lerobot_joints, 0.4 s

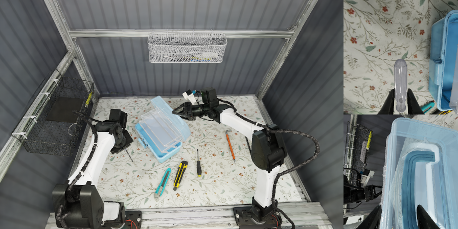R joints 24 115 92 -10 -51 41, 429 36 212, 14 93 -34, 30 -37 -88, 45. L joints -4 78 66 -62 -3 -38, 286 295 151, 28 4 -96, 54 -83 12, 15. Camera -120 84 879, 63 -3 -77, -4 -100 1
{"right_j1.pos": 24.0, "right_j2.pos": 115.3, "right_j3.pos": 91.8, "right_j4.pos": -9.9, "right_j5.pos": -51.3, "right_j6.pos": 41.0, "right_grip.pos": 50, "left_j1.pos": -4.2, "left_j2.pos": 78.1, "left_j3.pos": 66.4, "left_j4.pos": -61.9, "left_j5.pos": -3.1, "left_j6.pos": -37.7, "left_grip.pos": 17}

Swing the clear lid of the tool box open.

{"right_j1.pos": 16.7, "right_j2.pos": 124.4, "right_j3.pos": 83.4, "right_j4.pos": 27.2, "right_j5.pos": -67.0, "right_j6.pos": 73.4, "right_grip.pos": 39, "left_j1.pos": -4.2, "left_j2.pos": 78.1, "left_j3.pos": 66.4, "left_j4.pos": -61.9, "left_j5.pos": -3.1, "left_j6.pos": -37.7, "left_grip.pos": 0}
